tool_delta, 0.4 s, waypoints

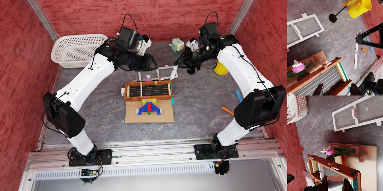R 149 598 501, -62 75 24, 75 66 -11, 18. L 25 567 464, 66 70 27, 74 -54 -40, 35. Camera 831, -2 87 49, 100 2 0

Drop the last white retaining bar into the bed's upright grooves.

R497439528525501488482 L503502502500501501501
